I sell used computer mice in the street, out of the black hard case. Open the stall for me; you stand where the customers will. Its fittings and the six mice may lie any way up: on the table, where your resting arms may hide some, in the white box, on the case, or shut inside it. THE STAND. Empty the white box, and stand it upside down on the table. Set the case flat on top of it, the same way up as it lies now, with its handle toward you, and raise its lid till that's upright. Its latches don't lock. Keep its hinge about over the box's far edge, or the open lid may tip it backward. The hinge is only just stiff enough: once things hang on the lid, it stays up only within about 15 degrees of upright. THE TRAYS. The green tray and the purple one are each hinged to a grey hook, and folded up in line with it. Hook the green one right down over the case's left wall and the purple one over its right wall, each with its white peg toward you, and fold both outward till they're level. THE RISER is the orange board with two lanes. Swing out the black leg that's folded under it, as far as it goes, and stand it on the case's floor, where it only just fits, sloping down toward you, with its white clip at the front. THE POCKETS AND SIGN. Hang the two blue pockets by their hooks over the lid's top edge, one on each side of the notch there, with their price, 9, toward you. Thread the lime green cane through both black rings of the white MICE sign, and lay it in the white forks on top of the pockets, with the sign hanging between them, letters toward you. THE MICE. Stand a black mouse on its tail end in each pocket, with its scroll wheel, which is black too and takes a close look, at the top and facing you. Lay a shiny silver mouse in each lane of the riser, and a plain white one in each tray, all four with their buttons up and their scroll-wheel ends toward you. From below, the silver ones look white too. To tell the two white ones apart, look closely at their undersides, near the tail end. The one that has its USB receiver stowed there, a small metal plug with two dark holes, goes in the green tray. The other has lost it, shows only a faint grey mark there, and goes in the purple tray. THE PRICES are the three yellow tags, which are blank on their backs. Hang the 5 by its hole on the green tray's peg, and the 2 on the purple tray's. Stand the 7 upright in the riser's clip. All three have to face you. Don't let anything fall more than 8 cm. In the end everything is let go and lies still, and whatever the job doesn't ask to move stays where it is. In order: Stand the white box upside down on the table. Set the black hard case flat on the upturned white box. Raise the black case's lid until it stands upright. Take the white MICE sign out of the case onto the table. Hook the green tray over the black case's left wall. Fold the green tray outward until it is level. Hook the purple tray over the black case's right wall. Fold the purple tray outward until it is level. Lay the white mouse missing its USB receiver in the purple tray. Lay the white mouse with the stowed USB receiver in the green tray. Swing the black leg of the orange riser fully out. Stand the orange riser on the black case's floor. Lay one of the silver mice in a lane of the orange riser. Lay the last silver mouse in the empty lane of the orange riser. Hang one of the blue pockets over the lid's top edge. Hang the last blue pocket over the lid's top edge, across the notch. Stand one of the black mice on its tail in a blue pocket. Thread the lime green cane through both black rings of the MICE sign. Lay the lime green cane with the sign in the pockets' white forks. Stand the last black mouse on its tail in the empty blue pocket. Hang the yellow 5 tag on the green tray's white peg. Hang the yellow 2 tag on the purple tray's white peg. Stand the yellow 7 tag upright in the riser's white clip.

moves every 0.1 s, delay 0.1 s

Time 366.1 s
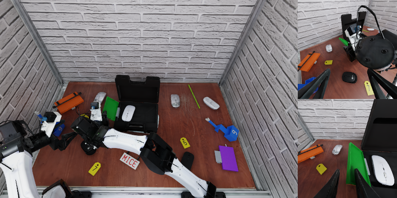C551 R443684375499531595600500501035 L417661340555541572579501439091

R505499505 L477477498501503499500
R508497509 L482481494500504499500
R508497509 L483478493500503500500
R501502507499499500500 L494486493500504500500
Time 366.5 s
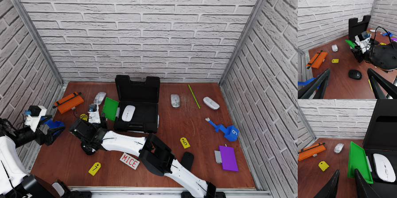C551 R441684373497531595600499503035 L405654342554541573580501440091

R496507507498497500500 L504494492500504499500
R494508506498497501500 L508497493500503498500
R490511504498495501500 L505497496
R489511503498495501500 L504498497
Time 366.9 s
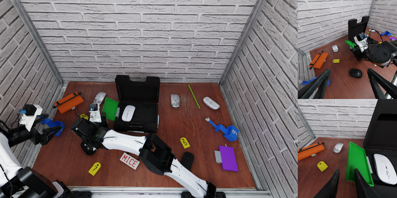C551 R441686374497533594600499504035 L404652341556541572579502438091

R489510503498495501500 L503498498
R491508503498495501500 L502498498
R492507503499496502500 L501498499
R492506504499496502500
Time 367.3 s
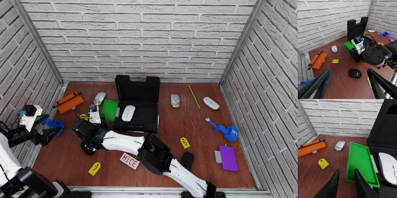C551 R439689374494535594600498507035 L405652340557540572578501438091

R493509504499496501500
R494512503498495501500
R495510503499496500500
R496507502499497500500
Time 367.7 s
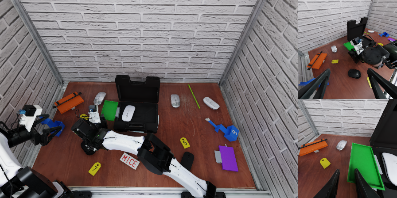C551 R438691375491536593599500510035 L405651340557540572578501438091

R498503503
R498503503
R499502503
R499502503
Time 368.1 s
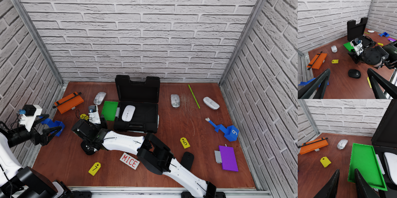C551 R438692375489536593599499512035 L405651340557540572578501438091

R499502503
R499502502
R500502501
hold
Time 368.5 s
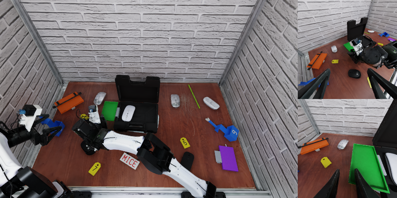C551 R437692375488536593599500512035 L405651340557540572578501438091

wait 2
R502489490
R504479480
R510475470499502501500 L507489506495501502460
R519470465498504502500 L514477511490501503460
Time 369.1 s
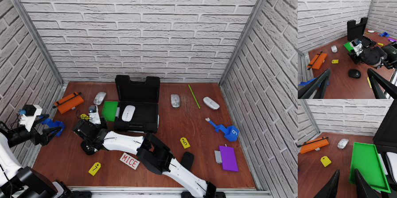C551 R437693374488537592599499513035 L405651340557540572578501438082

R522465463498506504500 L518470515487501504460
R527467469498508506500 L518472516483499503479
R532471476497511509500 L516477516479497502488
R536476481497511509500 L515480516478495502500
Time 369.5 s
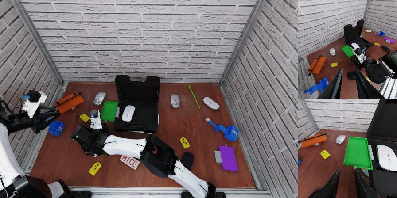C551 R443692365492542591600499510035 L412638346559547565574501432032

R537477484497512510500 L519484514477494502500
R538478484497512511500 L524488511477494502500
R536477485497512512500 L525491510478494503500
R536477486497512512540 L527498510479493503500
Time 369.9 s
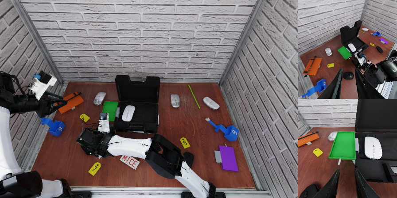C551 R453693361499547588600504500035 L422629351560558555572491431032

R536477486497512512540 L530503509481493504500
R535479486497511511522 L530506508483493504500
R536482485496511511500 L531508509486492504500
R536483486495511511500 L531510511488492504500
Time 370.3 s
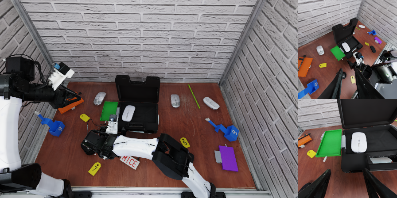C551 R463693357504551586599510489075 L435627354560567544571481432032

R536484487495511511500 L531511512490492504500
R536485488495511511500 L531510515493492505500
R537486487495511511500 L532510517495492505500
R535486486495511510500 L532510516497493504500
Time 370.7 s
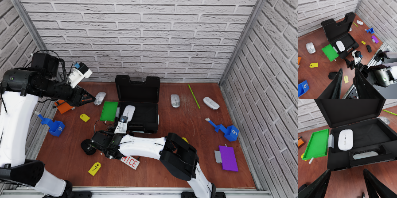C551 R473694354509556582596517478075 L448630354559573535571474434032

R536486486495511510500 L533511517499493503500
R536487486495511510500 L534512518500492503500
R537488486494511510500 L535514517500493503500
R536489487494511510500 L536518518499493503500
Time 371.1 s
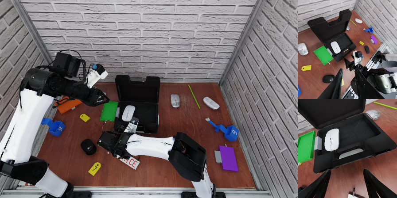C551 R483695351513562577592522467075 L461633355558575531571472435032

R536489487494511510500 L536520519499493503500
R535490486495510509500 L535520518500493503500
R536491486495510509500 L536520517501494502500
R536491486494510509500 L537520517501494502500
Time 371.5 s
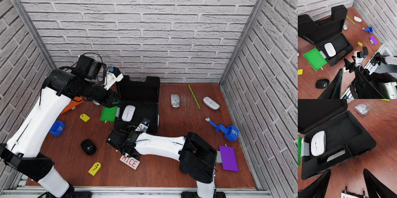C551 R494696349516568572586526456075 L474638356556578528572471437032

R535491486494510508500 L538519517501494502500
R535492486494510508500 L539520517502494502500
R536493485494510508500 L540519516503494501500
R536494485494510508500 L538515515504494500500
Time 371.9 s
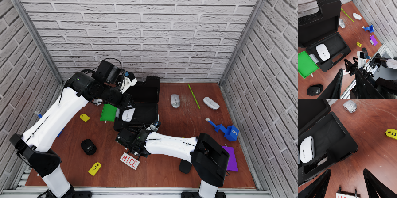C551 R504696346518573566579529446075 L487645357555580525572470438032

R536494486494510508500 L539516515504494500500
R535494486494510508500 L540518515504494500500
R535495486494509507500 L540518515504494500500
R535495485494509507500 L541515515505495500500
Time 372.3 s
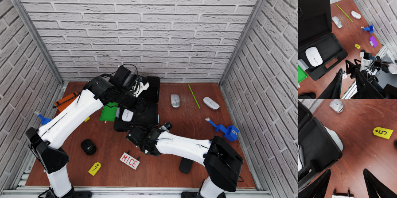C551 R514697344519579559570531436075 L499653357554581523573469439032

R535496485493509507500 L541513515506495499500
R534497485493509507500 L541512515506495499500
R538498484492510508500 L527507513506495499500
R542499482492511508500 L515501513506495499500
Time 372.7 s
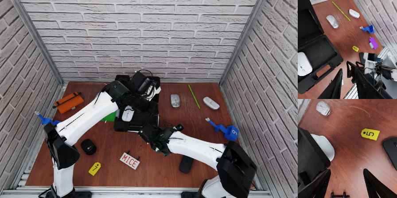C551 R525698342519583552561531427075 L511659358553581523573469439032

R532498484493508506500 L505496513506494499500
R532498483493508507500 L503494512506495499500
R534500483492508508500 L502495512506495499500
R530500483493507506500 L502495511506496499500
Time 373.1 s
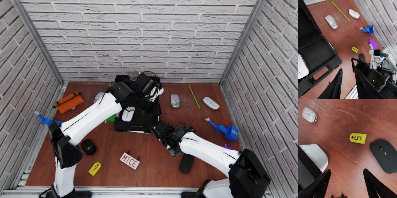C551 R536699340518588544549531418075 L513660358553581524574469440032

R532499484493507506500 L502496509505497499500
R532500483491506507500 L501498506503498500500
R528500484492505506500 L501499502
R531500483492505506500
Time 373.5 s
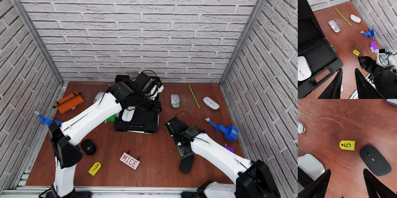C551 R547701338517592536536528411075 L514659361553580529576471441032

R530501481492504507500
R527501483493504506500
R528501482492504507500
R528501483491504508500
